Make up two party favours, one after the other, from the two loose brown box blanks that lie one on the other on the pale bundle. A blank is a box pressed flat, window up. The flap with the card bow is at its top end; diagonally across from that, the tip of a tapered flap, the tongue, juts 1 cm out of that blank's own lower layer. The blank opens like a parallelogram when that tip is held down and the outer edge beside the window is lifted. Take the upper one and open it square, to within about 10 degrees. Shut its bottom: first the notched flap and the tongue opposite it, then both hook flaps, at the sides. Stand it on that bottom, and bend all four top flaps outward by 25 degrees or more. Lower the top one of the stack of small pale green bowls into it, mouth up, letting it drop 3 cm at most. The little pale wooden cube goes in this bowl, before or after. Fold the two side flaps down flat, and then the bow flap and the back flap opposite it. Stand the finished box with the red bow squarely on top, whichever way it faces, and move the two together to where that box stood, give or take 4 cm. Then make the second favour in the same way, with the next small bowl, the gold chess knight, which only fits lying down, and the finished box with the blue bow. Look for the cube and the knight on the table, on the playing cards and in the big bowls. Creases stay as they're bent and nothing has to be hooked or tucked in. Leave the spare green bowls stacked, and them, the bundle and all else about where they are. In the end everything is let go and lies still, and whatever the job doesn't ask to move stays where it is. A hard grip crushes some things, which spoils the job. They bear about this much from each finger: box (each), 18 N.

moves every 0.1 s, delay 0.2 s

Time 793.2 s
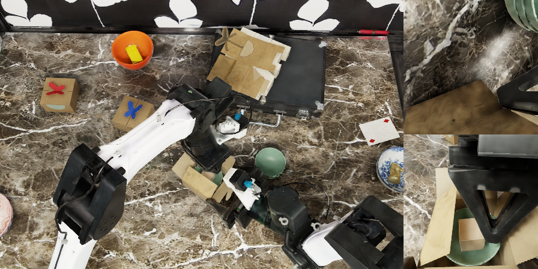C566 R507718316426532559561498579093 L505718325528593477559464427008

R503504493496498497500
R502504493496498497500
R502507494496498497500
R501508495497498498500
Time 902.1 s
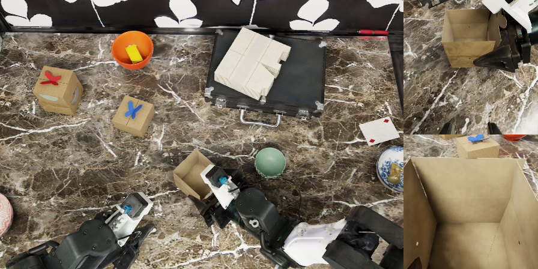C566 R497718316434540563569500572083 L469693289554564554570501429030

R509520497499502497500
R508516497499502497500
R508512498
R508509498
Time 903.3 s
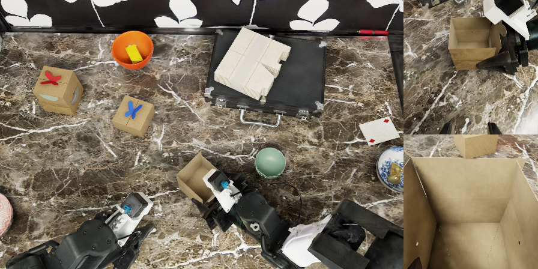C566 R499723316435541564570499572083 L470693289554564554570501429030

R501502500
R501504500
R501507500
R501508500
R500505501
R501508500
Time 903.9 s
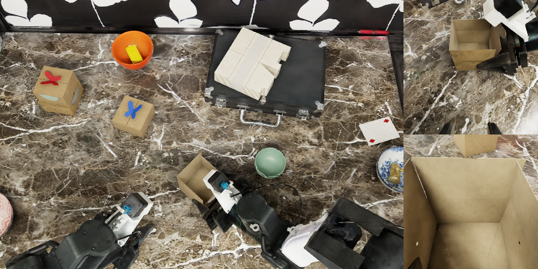C566 R499725316435541564570498572083 L470693289554564554570501429030

R501510500
R501510499
R500500500500500500500
R500500500
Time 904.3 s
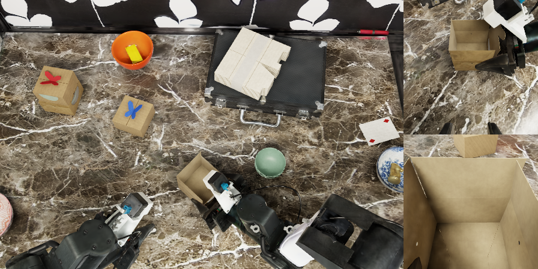C566 R499725316435539565570498572083 L470693289554564554570501429030

hold
hold
R500501500500500500510
R500501500500500500510
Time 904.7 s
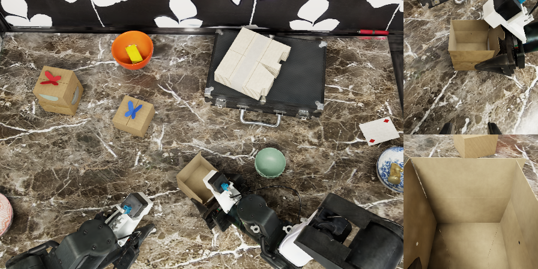C566 R499725316435538565570498572083 L470693289554564554570501429030

R500500500500500500506
hold
hold
hold
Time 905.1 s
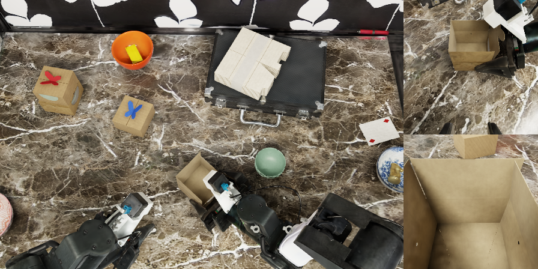C566 R499725316435538565570498572092 L470693289554564554570501429030

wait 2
R508495493
R516489486499500499500
R523480480498500498500
R522471478497500498500
R517475482494500495500
R514487485491500491500
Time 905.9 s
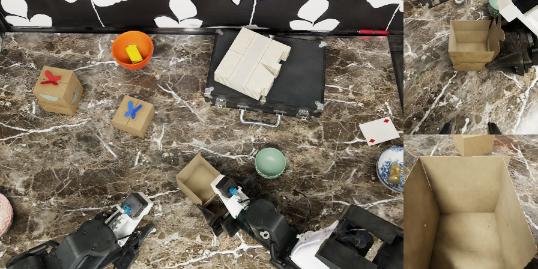C566 R504720312435539565570498571092 L470693289554564554570501429030

R512498489487500486500
R508499492486500485500
R505492494485501485500
R506489493485501485500
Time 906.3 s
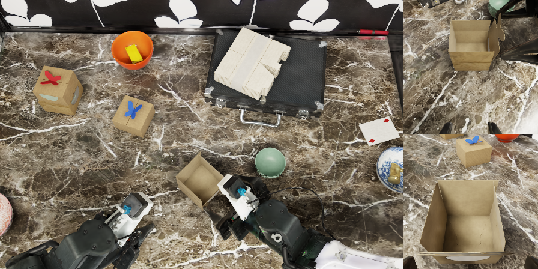C566 R507710309436543564570497572092 L470693289554564554570501429030

R506489493483501483500
R506490493482500482500
R504491495480500480486
R503494496479500478486
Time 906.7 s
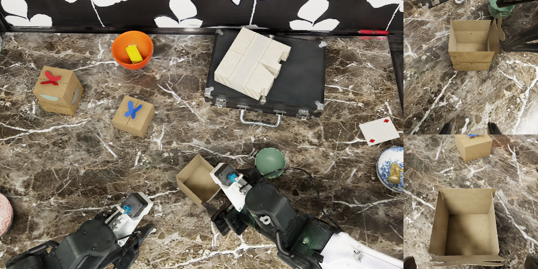C566 R506703309442557559570497572092 L470693289554564554570501429030

R501500498477500477479
R502503497476501476486
R502505498475501476481
R503505498475501476487
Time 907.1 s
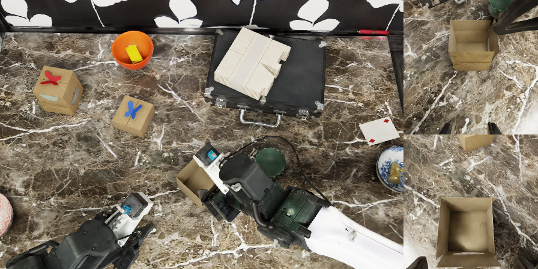C566 R502697312454574549569495573069 L470693289554564554570501429030

R504508497475501477484
R505511495475501477490
R506513493476501478487
R507513492478501480491
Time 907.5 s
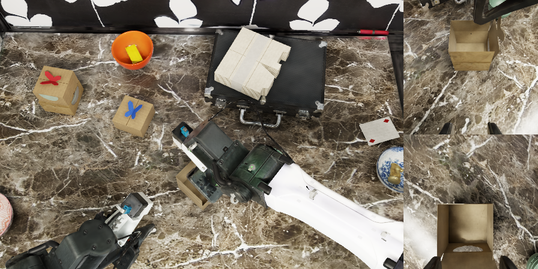C566 R498696317470590533568496573047 L470693289554564554570501429030

R510511491481502482500
R512507489485502487500
R512505490487502489493
R510504492487502489493
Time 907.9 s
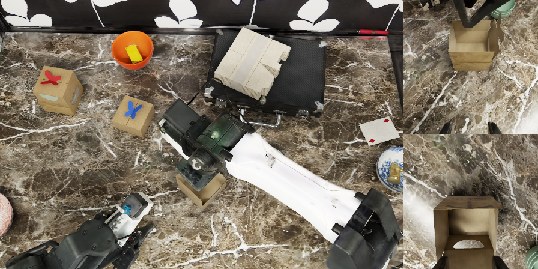C566 R496700318486597518568496574036 L470693289554564554570501429030

R505505496487502489500
R505507496486502488500
R508507492487502489500
R511504490489502492500
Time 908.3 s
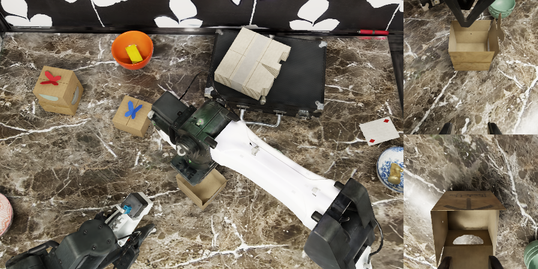C566 R495700320493599511568497574030 L470693289554564554570501429030

R513501488491502494500
R511499490493502496500
R508499492494502497500
R507499494495502498500
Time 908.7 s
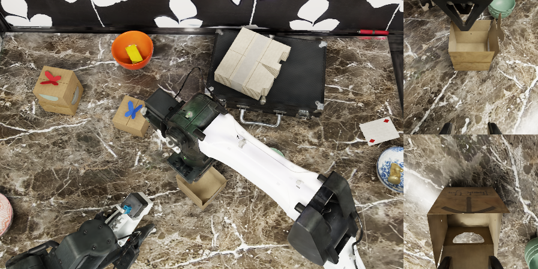C566 R495702319499600505567497574030 L470693289554564554570501429030

R505500495496502498500
R504502496497501498500
R502502497
hold
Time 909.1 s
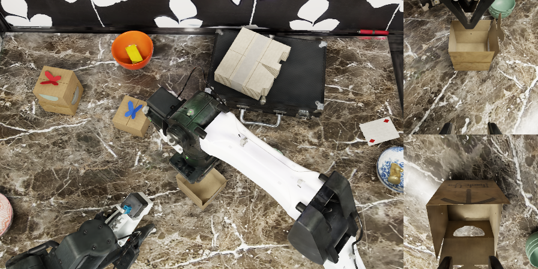C566 R497701318501600502568498573030 L470693289554564554570501429030

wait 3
R499507501
R499513501
R498522500
R498525500500499500500
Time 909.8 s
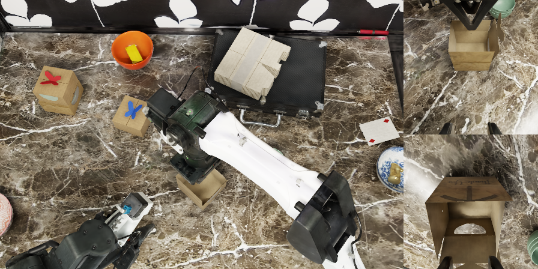C566 R497702317501600500568499573030 L470693289554564554570501429030

R496522502
R495514503502498503500
R495512503502498503500
R496512501502498502500
